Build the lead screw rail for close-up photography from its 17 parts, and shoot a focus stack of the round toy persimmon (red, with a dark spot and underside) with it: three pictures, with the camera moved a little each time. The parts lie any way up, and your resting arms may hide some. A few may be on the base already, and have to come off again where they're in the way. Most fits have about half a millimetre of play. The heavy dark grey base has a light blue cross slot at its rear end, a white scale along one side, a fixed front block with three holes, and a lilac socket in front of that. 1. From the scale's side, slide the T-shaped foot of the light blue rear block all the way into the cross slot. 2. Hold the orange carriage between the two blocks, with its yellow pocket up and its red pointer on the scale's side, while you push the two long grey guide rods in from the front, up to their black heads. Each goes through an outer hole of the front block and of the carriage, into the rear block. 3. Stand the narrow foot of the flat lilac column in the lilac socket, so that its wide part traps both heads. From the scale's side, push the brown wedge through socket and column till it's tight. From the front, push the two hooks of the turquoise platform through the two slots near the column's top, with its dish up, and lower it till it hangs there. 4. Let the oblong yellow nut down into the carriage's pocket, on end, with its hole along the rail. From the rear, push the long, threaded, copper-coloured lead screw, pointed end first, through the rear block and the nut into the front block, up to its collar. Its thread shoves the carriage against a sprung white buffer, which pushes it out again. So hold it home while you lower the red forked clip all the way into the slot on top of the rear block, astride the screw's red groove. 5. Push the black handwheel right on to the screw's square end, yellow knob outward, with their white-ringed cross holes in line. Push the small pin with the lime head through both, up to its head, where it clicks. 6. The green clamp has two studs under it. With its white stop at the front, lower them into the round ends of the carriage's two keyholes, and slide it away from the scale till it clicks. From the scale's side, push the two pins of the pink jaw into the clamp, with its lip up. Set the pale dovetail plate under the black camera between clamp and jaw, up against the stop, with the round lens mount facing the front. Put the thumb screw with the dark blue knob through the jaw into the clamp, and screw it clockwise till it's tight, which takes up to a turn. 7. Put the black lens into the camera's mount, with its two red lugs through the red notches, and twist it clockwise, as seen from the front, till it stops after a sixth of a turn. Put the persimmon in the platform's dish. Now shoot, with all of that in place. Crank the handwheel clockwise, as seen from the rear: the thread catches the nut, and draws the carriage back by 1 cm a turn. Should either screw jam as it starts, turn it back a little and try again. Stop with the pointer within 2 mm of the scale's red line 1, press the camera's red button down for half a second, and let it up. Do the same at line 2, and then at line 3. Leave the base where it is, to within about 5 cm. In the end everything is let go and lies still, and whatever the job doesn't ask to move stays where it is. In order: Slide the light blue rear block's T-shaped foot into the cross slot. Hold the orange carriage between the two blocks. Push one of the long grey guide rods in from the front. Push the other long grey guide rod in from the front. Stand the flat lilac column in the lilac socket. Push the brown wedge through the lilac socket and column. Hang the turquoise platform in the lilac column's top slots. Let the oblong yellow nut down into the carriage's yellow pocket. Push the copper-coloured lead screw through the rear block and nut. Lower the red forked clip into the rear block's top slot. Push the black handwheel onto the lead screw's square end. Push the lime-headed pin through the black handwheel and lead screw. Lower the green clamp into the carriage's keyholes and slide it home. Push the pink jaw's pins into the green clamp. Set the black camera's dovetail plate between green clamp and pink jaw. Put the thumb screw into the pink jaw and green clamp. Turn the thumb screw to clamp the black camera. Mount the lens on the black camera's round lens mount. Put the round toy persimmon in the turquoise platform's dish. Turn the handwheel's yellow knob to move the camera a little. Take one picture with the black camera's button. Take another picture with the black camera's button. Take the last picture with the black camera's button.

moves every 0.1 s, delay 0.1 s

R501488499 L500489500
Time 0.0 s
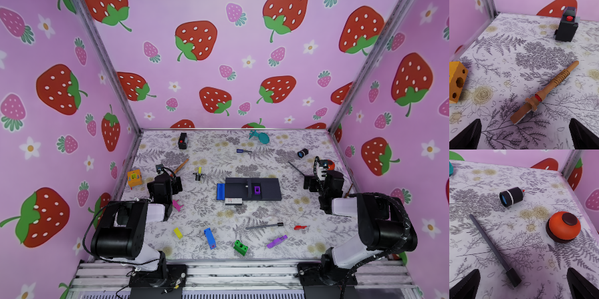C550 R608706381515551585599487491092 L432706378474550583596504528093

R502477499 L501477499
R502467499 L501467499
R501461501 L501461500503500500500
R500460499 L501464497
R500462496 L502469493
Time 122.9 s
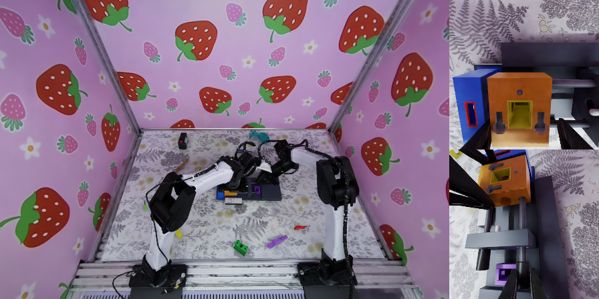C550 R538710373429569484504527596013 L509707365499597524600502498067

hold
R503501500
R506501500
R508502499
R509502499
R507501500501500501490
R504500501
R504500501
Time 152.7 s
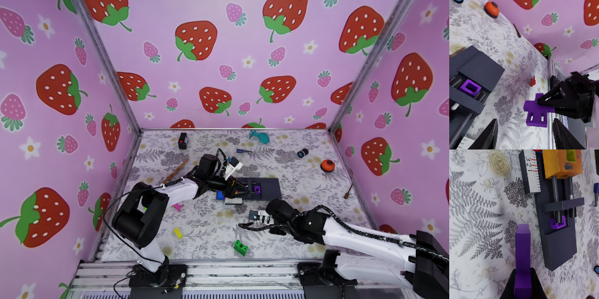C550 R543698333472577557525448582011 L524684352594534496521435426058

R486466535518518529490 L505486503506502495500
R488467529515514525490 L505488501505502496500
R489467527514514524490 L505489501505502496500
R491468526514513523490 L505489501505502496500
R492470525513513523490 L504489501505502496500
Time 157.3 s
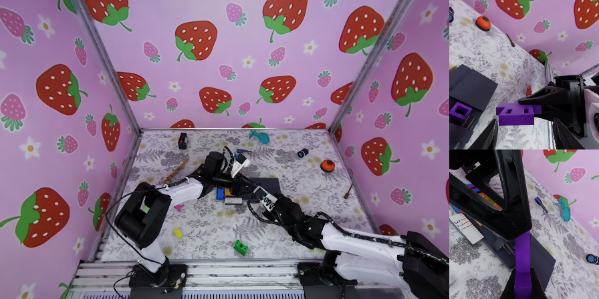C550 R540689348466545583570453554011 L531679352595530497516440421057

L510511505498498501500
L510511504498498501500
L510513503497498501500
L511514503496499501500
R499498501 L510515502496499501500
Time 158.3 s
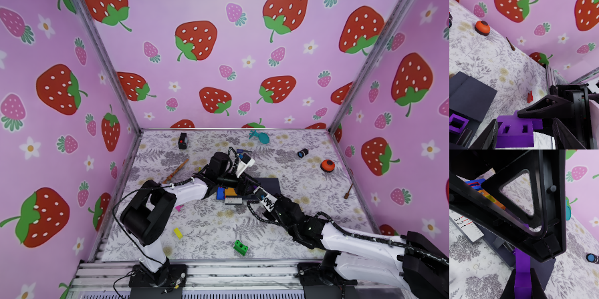C550 R541690348467546582569452555011 L535678353596529498516442420057

R499498501 L501519499494499503500
R499498501 L501519499494499503500
R499498501 L500518499494499503500
R499497501 L500516497494500503500
L499511497496500502500
R502503499 L498503499
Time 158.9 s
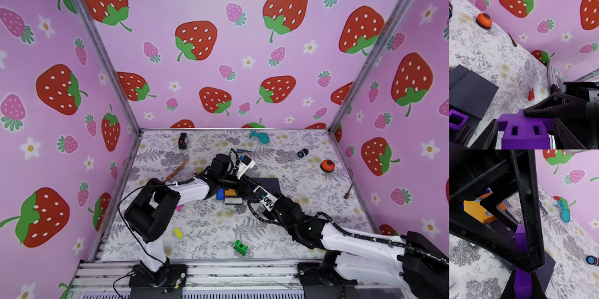C550 R540688348465544583570453554011 L536683353595531497518438424057

R502504499 L498498500
R502504499 L499496501
R502504499 L499495502
R502504499 L499495502
R502504499 L500495502
R502503499 L499495502
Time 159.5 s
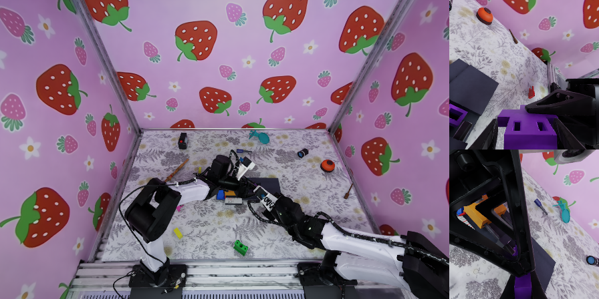C550 R540688348466544583570453554011 L536684353595532497519437424057

R501502499 L500495502
L500496501
L500496500
L500496500
L500497500
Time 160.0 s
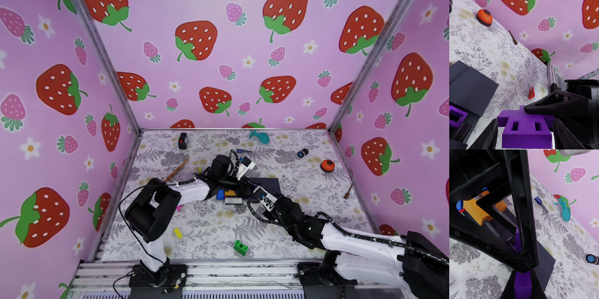C550 R540689348467545583570452554011 L536684353595531497518438424057

L500497500
L500497500
L500497500
L500498500
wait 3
L500500500500500500460
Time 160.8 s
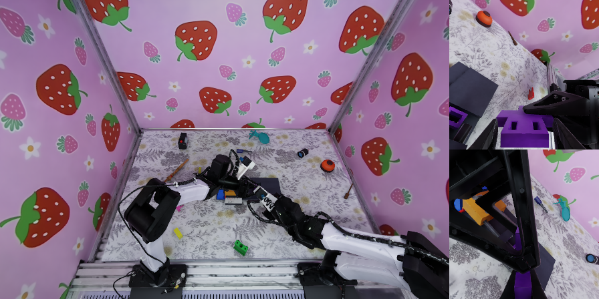C550 R540689348467545583570453554011 L536683353595531497518438423057

L500500500500500500460
L500500499500501500461
L500499499500501500461
L500499499500501500461
hold
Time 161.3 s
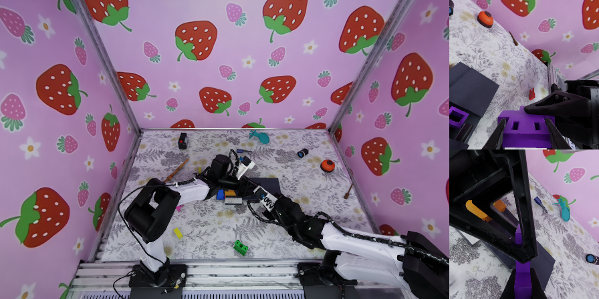C550 R540689348467545583570453554012 L536683353595531498519439423040

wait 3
R500501500500500500516
R500501500500500500516
R500501500500500500513
L501498501
L501498502
L501498503
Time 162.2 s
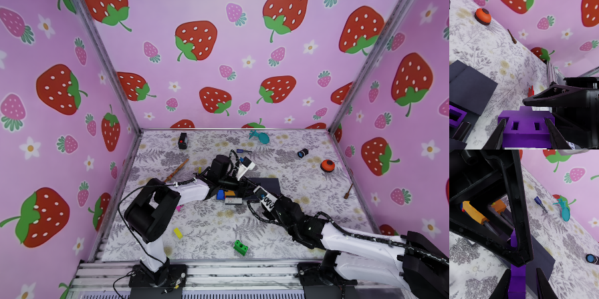C550 R540689348467545583570453554026 L536684352595532496517438423040

L501498503
L501498502
L500499502
L500499502
L500499502
hold
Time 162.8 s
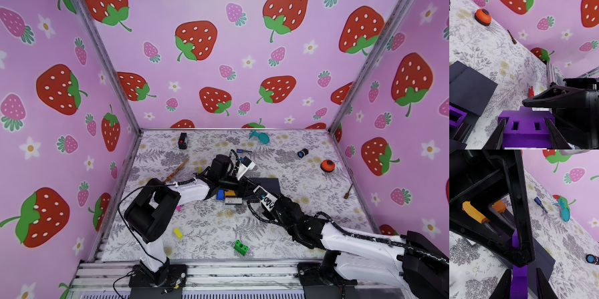C550 R540689348466545583570453554026 L536683352595531496517438423040

hold
hold
hold
R503497490
R505495483
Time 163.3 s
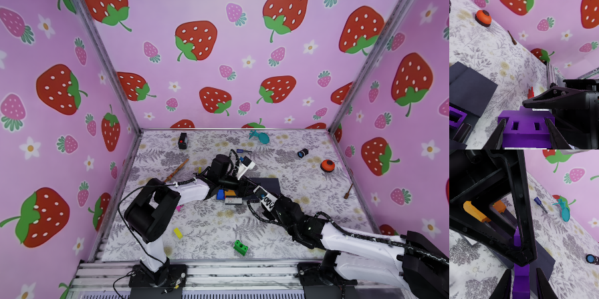C550 R540688348467545583570453553026 L536683353595531497518438423040

R506494480499499499500
R509492478499500499500
R513493477498500497500
R512499483498501496500
R512506492497502495500
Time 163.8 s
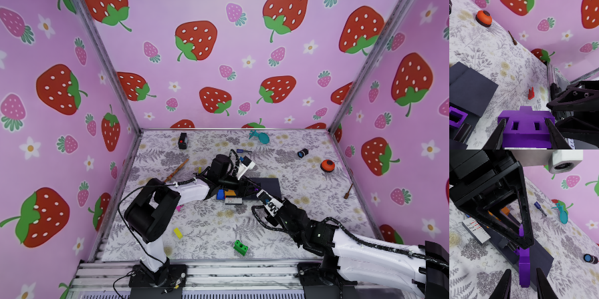C550 R541682340463541583571455554026 L536683353595531497518438423040

R509510498497503495500
R506509498498501496500
R504505499499501497500
R504504499
R503504499
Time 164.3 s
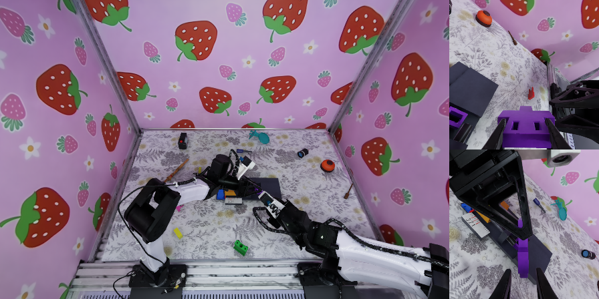C550 R543683340466543583571454553026 L536683353595531497518438423040

R503504499
R503504498
R502503499
R501502499
hold
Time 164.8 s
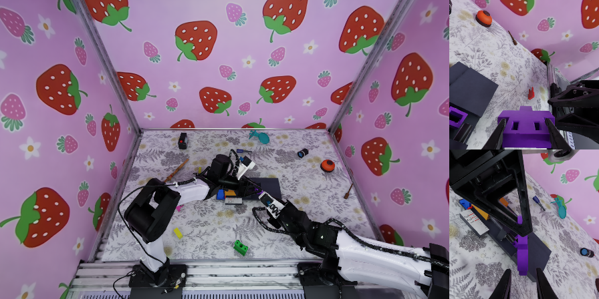C550 R543684340467545583570452553026 L536683353595531497518438423040

hold
hold
hold
R504493491 L507502510505500505490
R509487483 L514505521510500511490
R522481489497499497500 L516507526513501514490
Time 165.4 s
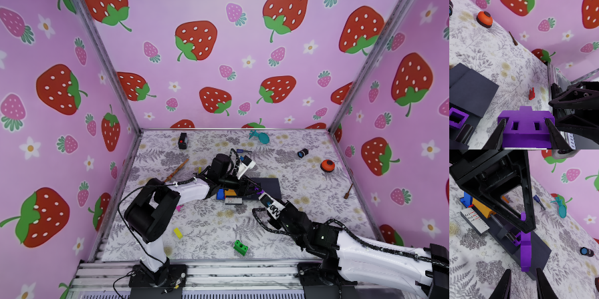C550 R544683337466545583569452554026 L537679356595532500519443420040

R534480501493500493500 L514520522511502518490
R539482510491499489500 L509536513507502520490
R539494507485494486500 L506541510506503523490
R537505501480489484500 L505539509507505523490
R526508496481487487500 L503533506506505520490
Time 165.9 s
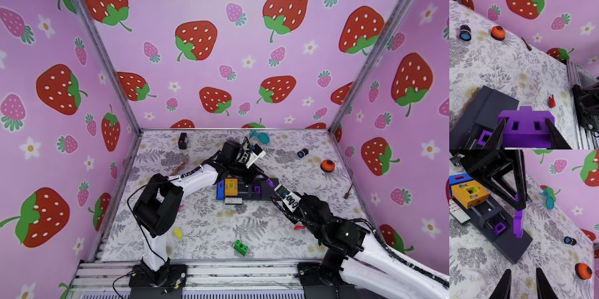C550 R561675342476554581570452553026 L543678366589546506525463411040

R522510490479484492500 L501532504506506521490
R521511487476482496500 L499534503507508523490
R524508488475483503500 L499535502508510525490
R519505487476483509500 L496536500508512527490
R509503487479482517500 L491538495507513528490
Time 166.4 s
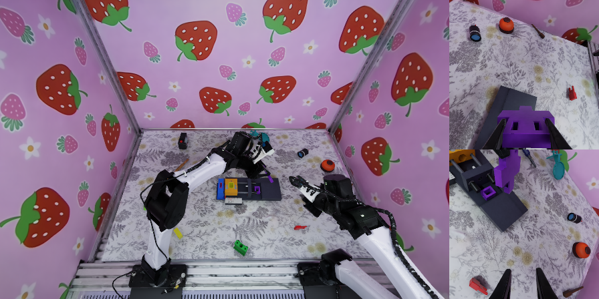C550 R579677343478575562566465566026 L545678371578561509524484404040

R504500488482483522500 L488538492506514528490
R500496491487486526500 L485540489504515527490
R497493494491489526500 L484539487503514525490
R494490495495491524500 L485538487501513523490
R489488495499492517500 L486539487499511520490
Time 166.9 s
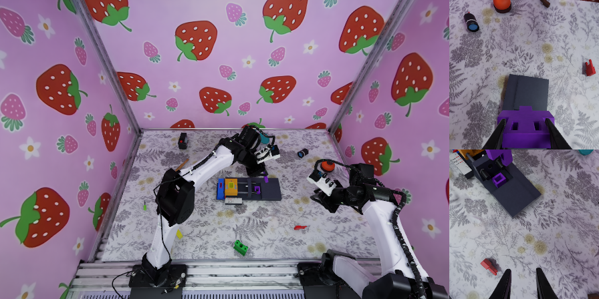C550 R587681343457580543567496574026 L543682371563577508511501401040

R487488495501493512500 L489537488498509517490
R487489494502494508500 L490538488497508515490
R489490496502496507500 L491536489497508513490
R490491496501496506500 L493534490497507512490
R491491497501497505500 L496529492497505509490
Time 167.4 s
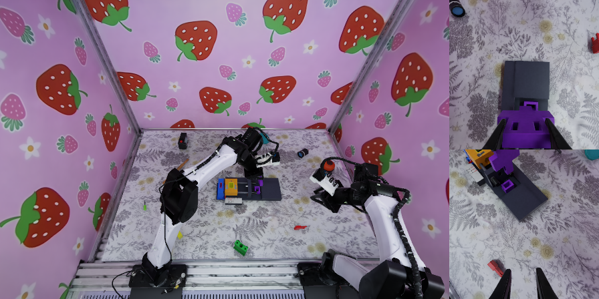C550 R586680342452577541565500576026 L540686370554584507503506400040

R492491497501497505500 L498525494496503507490
R492491497502497505500 L499523494496502505490
R492491497502497505500 L499523494495502505490
R493492498502498505500 L499523493495502505490
R495494499501498503500 L499523493495502505490
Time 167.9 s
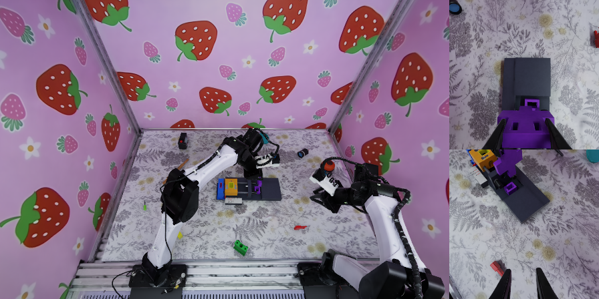C550 R584679341449576541564501577026 L540687370553584507502507400040

R497497500 L499523493495501505490
L499523493495501505490
L499521493495501505490
L498516494496501504490
L498509495497501503490
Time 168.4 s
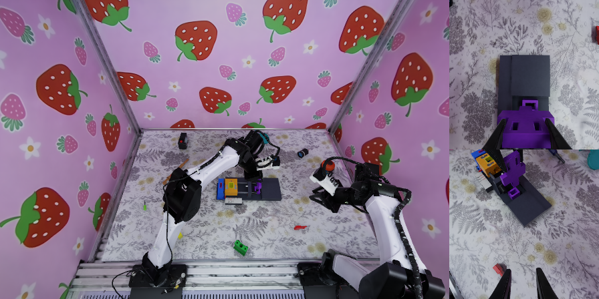C550 R583677341447574541563501578026 L540693369550587503500503400040

L498501498
hold
L500498500
L501498501
L501498502
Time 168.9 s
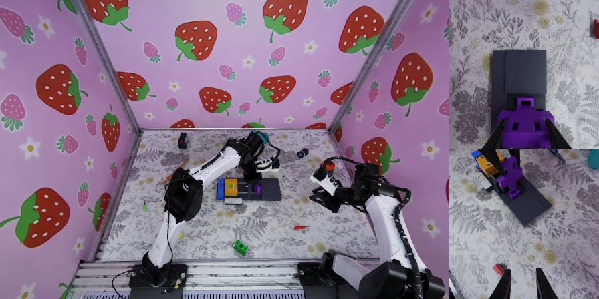C550 R583678341447574541563502578026 L539693368549587502500502400040

L501498502
L501499501
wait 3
L500504500
L500507500
L500510499
L500512499
L500514498
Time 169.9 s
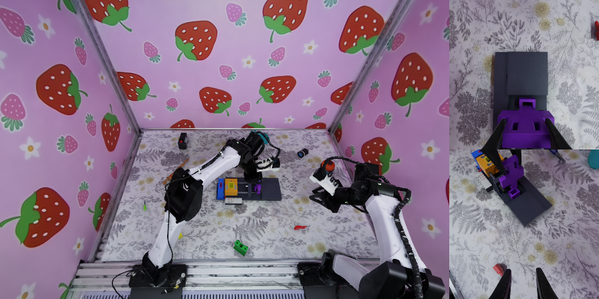C550 R583678341447574541563502578026 L540694368549587502500503400040

L501513498
L501510498
L502510498
L502510498
L501509498
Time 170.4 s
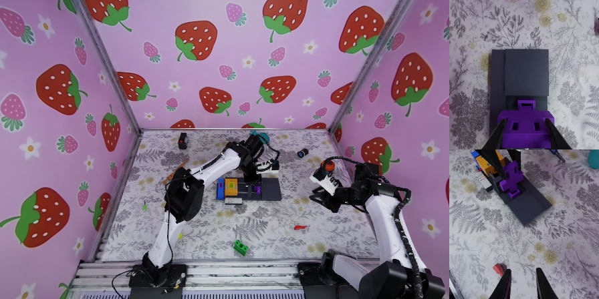C550 R583678341447575541563502578026 L540696368549587502500503400040

L501506498
L501500500
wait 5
L500501500
L500503500
L500504500
L500504499
L500507499
L500510499
L500511499
